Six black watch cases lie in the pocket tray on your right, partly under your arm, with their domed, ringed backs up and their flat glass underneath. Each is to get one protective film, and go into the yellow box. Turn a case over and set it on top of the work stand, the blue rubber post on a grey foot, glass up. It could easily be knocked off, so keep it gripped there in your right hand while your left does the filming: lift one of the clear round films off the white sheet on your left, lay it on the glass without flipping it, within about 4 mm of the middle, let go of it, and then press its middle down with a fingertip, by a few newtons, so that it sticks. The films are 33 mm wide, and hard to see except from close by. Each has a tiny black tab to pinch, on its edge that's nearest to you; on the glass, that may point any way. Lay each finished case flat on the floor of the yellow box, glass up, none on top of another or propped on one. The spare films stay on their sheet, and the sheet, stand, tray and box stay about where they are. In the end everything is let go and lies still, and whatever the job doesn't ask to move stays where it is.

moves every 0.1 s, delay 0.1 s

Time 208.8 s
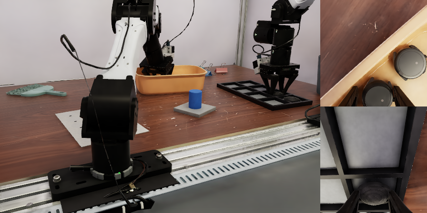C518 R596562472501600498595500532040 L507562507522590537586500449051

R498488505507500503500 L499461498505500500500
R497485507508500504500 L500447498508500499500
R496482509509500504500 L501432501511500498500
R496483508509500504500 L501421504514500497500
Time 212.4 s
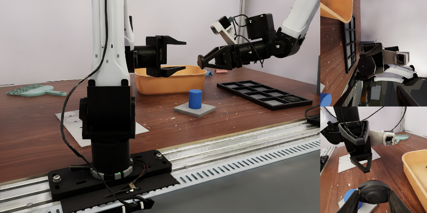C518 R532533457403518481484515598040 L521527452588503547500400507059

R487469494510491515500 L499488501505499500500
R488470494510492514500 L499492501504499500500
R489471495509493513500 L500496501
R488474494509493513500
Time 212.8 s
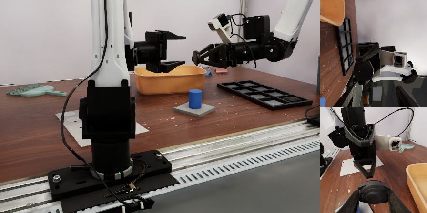C518 R529530455404510475476509597040 L521524452588500548499400502059

R488476494509493512500
R489477495508494511500
R492477496507495510500
R494479497506496509500
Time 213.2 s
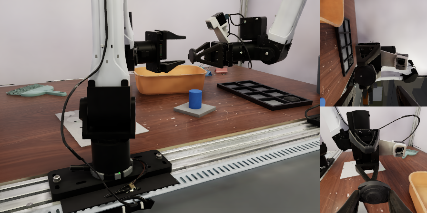C518 R526529455405506471471504596040 L521523452588500548499400502059

R496482497505497507500
R496483498505498507500
R496483498505498506500
R496483498505498506500
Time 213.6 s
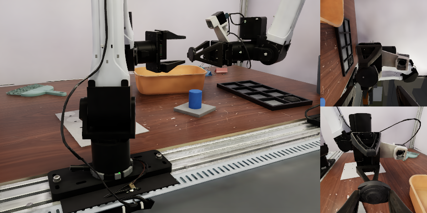C518 R526528454405504470470503595040 L521523452588500548499400502059

R497486499504499505500
R499490499503499504500
R500494499
R500496500
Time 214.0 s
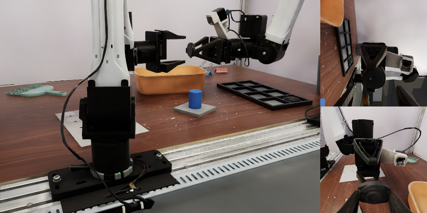C518 R525525454405501468468498595040 L521523452588500548499400502059

R500498500
hold
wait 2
R500500500500500500506 L505500503
L511499505
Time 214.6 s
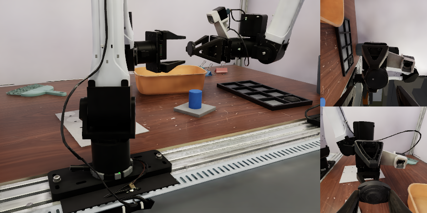C518 R525524454405501468468497595040 L521523452588500548499400502059

L515498507
L516499507
L514500508
L512502508
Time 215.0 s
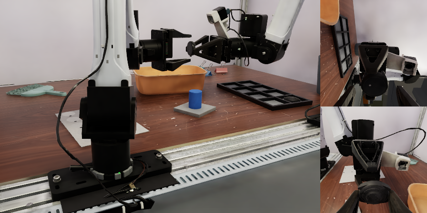C518 R525524454405501468468497595040 L525522453588500547499400501059

L508504507
L503505505
L501506504498499501495
L500506504498500501495
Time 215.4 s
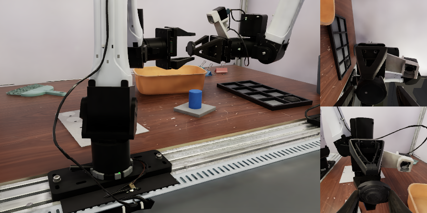C518 R525524454405501468468497595040 L527522454588500548499400500059

L501506503499500501492
L501504503500500500492
L501504502500500500492
L501504502499500500492
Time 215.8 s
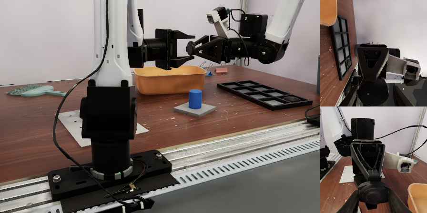C518 R525524454405501468468497595040 L527522455588501548500400502048

L501501501500500500492
L501500500501501500492
L500500500500501500492
L500500500500501500492
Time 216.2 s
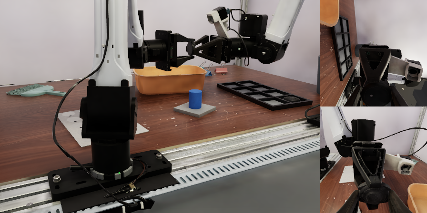C518 R525524454405501468468497595040 L527523455587501548500400502040

L500500500500500500495
L500500500500500500495
R500500500500500499527 L500500500500500500506
R500500500500500499527
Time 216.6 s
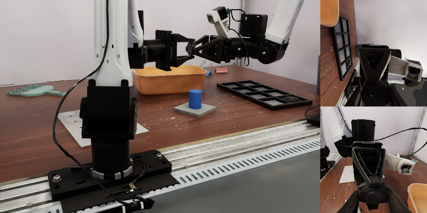C518 R525524454405501468468497595045 L527523455587501548500400502039

R500500500500500499517
hold
hold
hold
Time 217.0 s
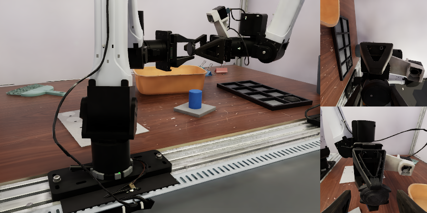C518 R525524454405501468468498595066 L527523455587501548500400502039

R512501505
R524500508
R532513504500498498500 L492500496
R534526497500495496500 L484500493500500502500
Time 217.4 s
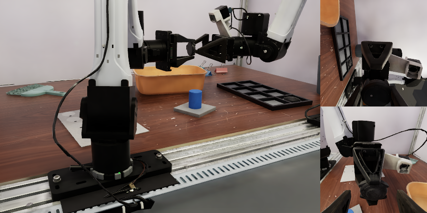C518 R528524456405501468468498595066 L527523455588501548500400502039

R527529489501492495500 L482501491
R521536485501490494500 L486503490497499507500
R518543482501490492500 L494505488495500510500
R517552480500489490500 L500507487492500513500
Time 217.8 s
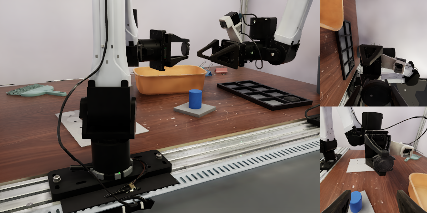C518 R536530454407505463463496593066 L523523455587504550503400502039

R514543484498492491500 L500509491493500511500
R514542484498492491500 L500514493490498515500
R516545483498492491500 L502518492488497519500
R514538486497494492500 L504517489487496523500
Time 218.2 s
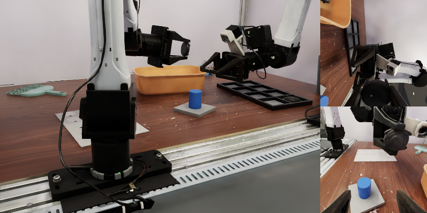C518 R538540450411512456455497589066 L523524453585517550516401507039

R511528489497496494500 L503517487487496526500
R509516493497497496500 L500522486485496527500
R507511494497498497500 L498525485483495528500
R506509495496498498500 L497526484483495528500
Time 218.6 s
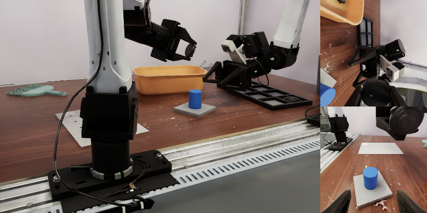C518 R540546448414516453452499588066 L526525451578539549537408515039

R505506497497499499500 L496523483484494529500
R505506497497499499500 L495520483485494529500
R504504497 L493518483485494529500
R502502498 L492518484485494529500
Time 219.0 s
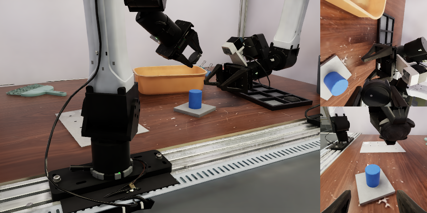C518 R541547447414516451451501587066 L529529448563564544559424527039

R501501499 L490520484485493529500
L490525483484493530500
L489525482483493530500
L488523482483492530500
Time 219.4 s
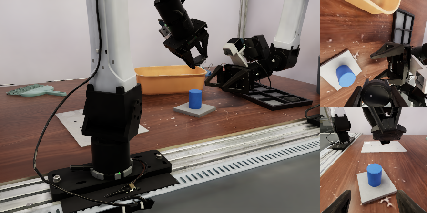C518 R542548447414516451450502587066 L531532446544581539575444534039

L486520482484491530500
L485520481484491530500
L484520482485491529500
L482517484488491523500
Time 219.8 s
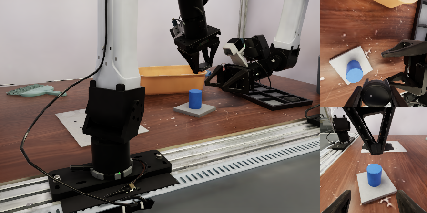C518 R542548447414516451450502587066 L533536444521593530586468541039

L480516485490492518500
L480514487492493515500
L483513490493494513500
L487513492494495512500
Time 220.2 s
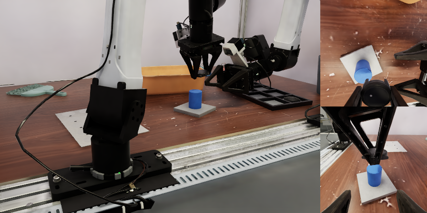C518 R542548447414516451450502587066 L532540442506597524588483545039

L488513492494495511500
L488510492495496509500
L488506492496496508500
L488504492496496506500
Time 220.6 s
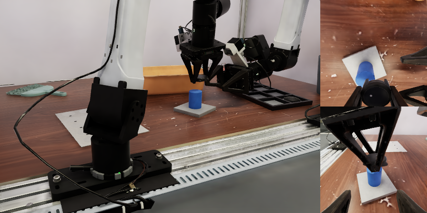C518 R542548447414516451450502587066 L531543442500598522588489547039

L489503492496496506500
L490503492496497505500
L490503492496497505500
L491504493497497505500
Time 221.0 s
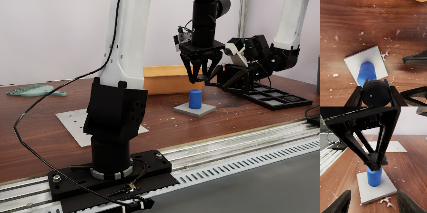C518 R542548447414516451450502587066 L531543442498598521587491548039

L493503495497498504500
L496502497
L499500498
hold
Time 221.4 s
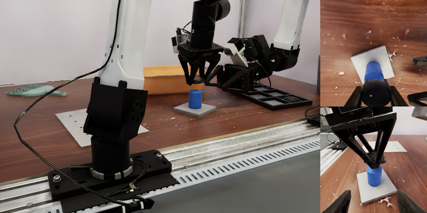C518 R542548447414516451450502587066 L528544440494598518587496550039

hold
hold
hold
L501504501500500500504
L500509501499500501500
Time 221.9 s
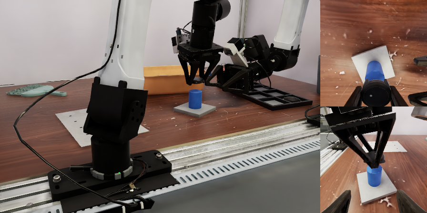C518 R542548447414516451450502587066 L528543440494598518587497550039

L500513501498500501500
L500516501497500502500
L500516501497500501500
L500514500497500501500
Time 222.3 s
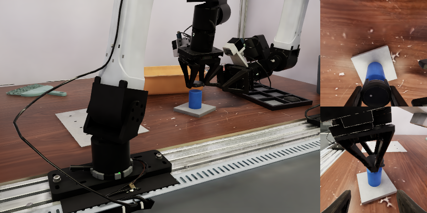C518 R542548447414516451450502587066 L528546440492599515587499550039

L500509501
L500506501
L500504501500500500527
L500503501500500500527
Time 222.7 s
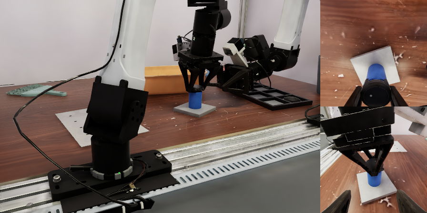C518 R542548447414516451450502587066 L528549440491599513587501550039

L500503501500500500517
L500503501
L500503501
L500503501
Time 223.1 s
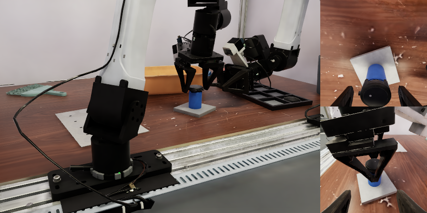C518 R542548447414516451450502587066 L528549440491599513587501550065

L500492501503500498500
L500481501505500496500
L497468500509500494500
L494456498513500493500
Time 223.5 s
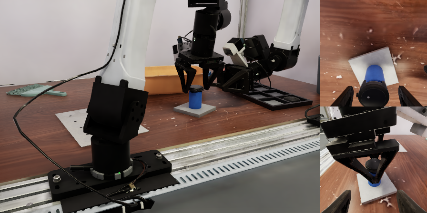C518 R542548447414516451450502587066 L529548440492599515587500550065

L480464492515500497500
L467479487514500501500
L458494484512499505500
L455500487512499507500
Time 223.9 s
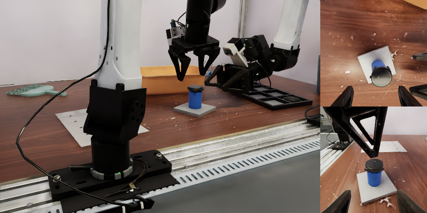C518 R542548447414516451450502587066 L523539437495596527586491550065

L456498490514500507500
L457497491515500507500
L456496492515500508494
L457497492515500508494
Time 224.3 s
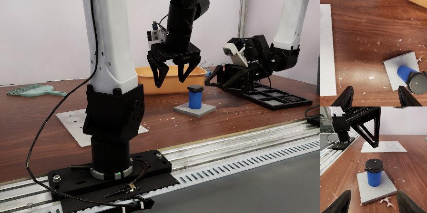C518 R542548447414516451450502587066 L509542430487593535586493551064

L456498492515500509488
R494501497 L456498491515500509488
R488501493 L456498491515500509488
R483501491 L457498491514501509488
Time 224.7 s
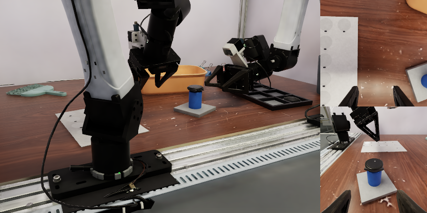C518 R541548446414516451451503587066 L495543425479587545585494552048

R479499489 L457499491514501509488
R476497491502501502500 L458499491514501510488
R474496492503502502500 L459499490514502510488
R475494495503503503500 L464506493514502510488
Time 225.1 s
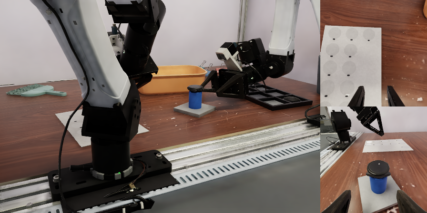C518 R537551441416518449449506586066 L481545419471579554584494553031

R478493499503503504500 L470511496513503509489
R482493501503503503500 L478514499511504508493
R484493501503502503500 L484509503511504507500
R487492501503502504500 L492501507510505504500
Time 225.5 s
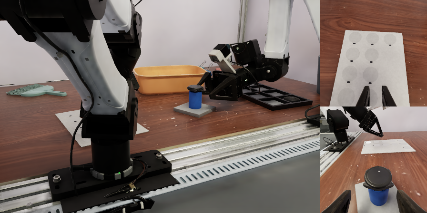C518 R532551439415518450450506586066 L470551414463571560583496555017

R488493501502501504500 L498501509510505503500
R490494501502501503500 L501501510509504502500
R489493500502501503500 L502505508508504501500
R490492500503501504500 L502503508507503501500
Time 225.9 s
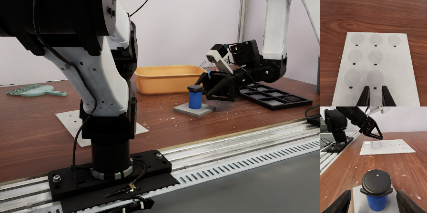C518 R530552439415518450450505587066 L468554414462567564584497553017

R490493500503501504500 L502503508507503501500
R490493500503501504500 L501502508507502501500
R490493500502501503500 L501503507507502501500
R491493500502501503500 L501501507507502501500
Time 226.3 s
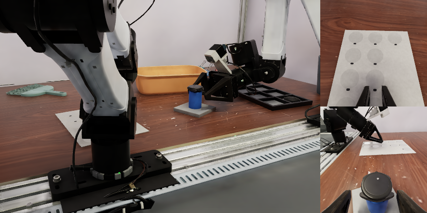C518 R529552438415518451451505587066 L468557415462565565585497553017

R492493501502501503500 L501498507506502501500
R493493502502500504500 L501495507506502501500
R493493502502500504500 L501495506505502500500
R494493502502500504500 L501495505505501500500
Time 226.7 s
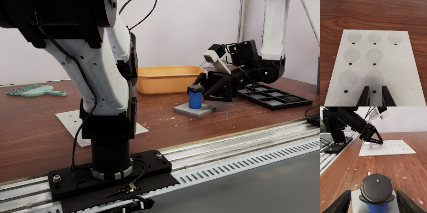C518 R528552438415518451451505587066 L468558415462564567585496552017

R495492501502500504500 L501496504504501500500
R495493501502500503500 L501497504504501500500
R497496500 L501497503
R498498501 L501498502
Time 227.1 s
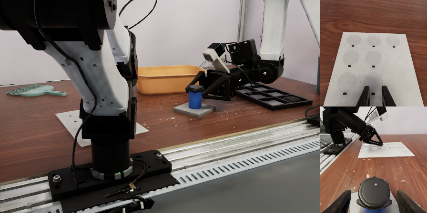C518 R527550438414517451451503587066 L468557416462562569585495552017

hold
hold
hold
hold
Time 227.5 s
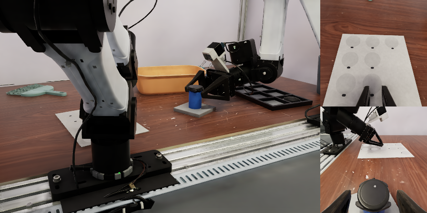C518 R527550438414516451451502587066 L468556416462561570586494551017

R500500500500500500494 L500503499498500500500
R500500500500500500494 L500505498
R500500500500500500488 L499507498496500500500
R500500500500500500488 L499508498496500500500
R500500500500500500488 L499508498496500500500
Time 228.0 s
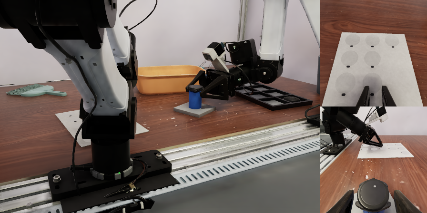C518 R527550438414517451451502587055 L468558416463562569586495551017

R500500500500500500488 L499507498496500500500
R500500500500500500488 L499506498497499500500
R500500500500500500488 L499506498497499501500
R500500500500500500488 L499505498
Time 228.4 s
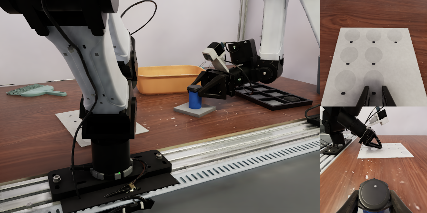C518 R527550438414517451451502587040 L468560415463565566586497551017

R500500500500500500494 L499504498498499501500
R500500500500500500494 L498504497497499501500
R500500500500500500494 L498505496497499501500
R500500500500500500504 L498504497
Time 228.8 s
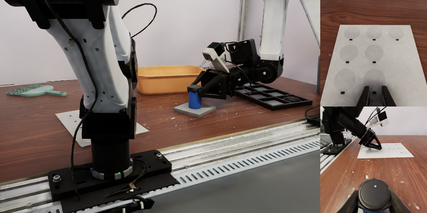C518 R527550438414517451451502587040 L468561415463566565586498551017

L499502498
L499502498
L499502498
L499502498
L499501498
L498501498
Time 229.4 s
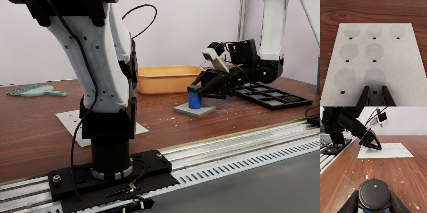C518 R527550438414517451451502587040 L468562415463567564586498551017

L499501498
L499501498
hold
hold
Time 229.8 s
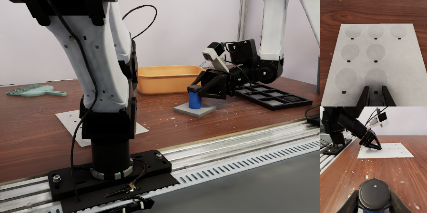C518 R527550438414517451451502587040 L468561415462567564586500552017

hold
hold
R500501500500500500506 L501501500500500499495
L500500500500500500495
L501500500500501500494
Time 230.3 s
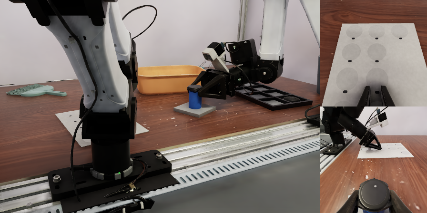C518 R527550438414517451451502587040 L467562414461567564585500552014

L501500500500501499495
L501500500500501499495
L502501500500501499495
L502501500500501499495
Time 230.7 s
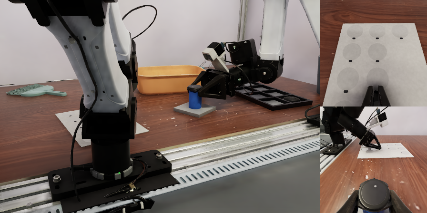C518 R527550438414516451451502587040 L467562414461567563585500552007

L502501501500501499495
L501499501500500499495
L500497502500500500506
L500494502
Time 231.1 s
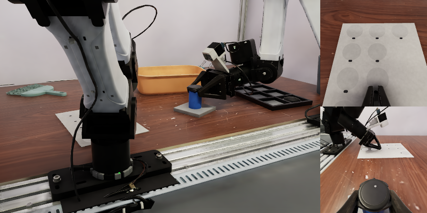C518 R527550438414516451451502587040 L467562414461567563585500552007

L499492503
L499491503
L499490504
L499488506
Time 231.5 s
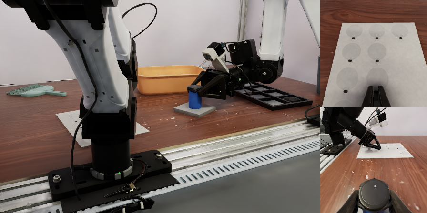C518 R527550438414516451451502587040 L468561414462568563586500552007

L498486507
L498486507
L497487507503500501500
L497479510508499501500
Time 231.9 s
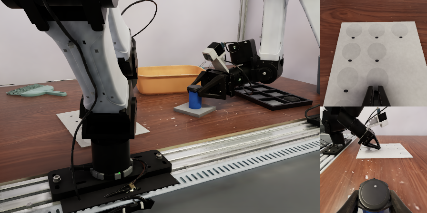C518 R527550438414516451451502587040 L468561414463569562586501551007

L497471513513499501500
L504460517517503501500
L511454519518506501500
L524459517512514501500
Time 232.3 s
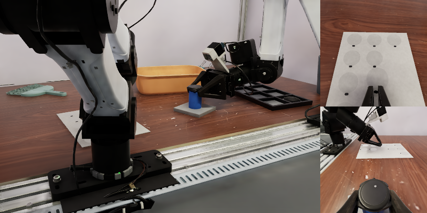C518 R527550438414516451451502587040 L469555416464562570587495550007

L535465516506519502500
L541473513500523503500
L542476511498524504500
L542476511498524504500
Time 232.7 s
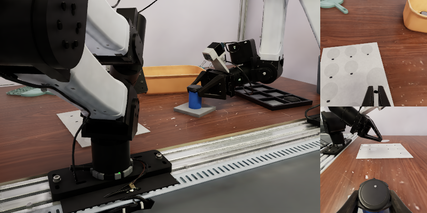C518 R527550438414516451451502587040 L480547420480558579595492530007

L542476511498524504500
L543476511499524504500
L544475512500524503500
L545474512500525503500
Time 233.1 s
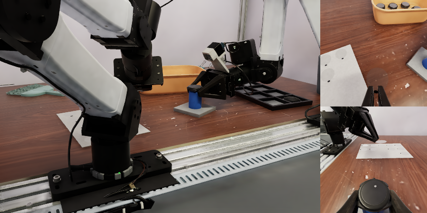C518 R527550438414516451451502587040 L494543422499561579600496505007

L546473512500525503500
L547472512501526502500
L547473512501526502500
L545476517501527502500
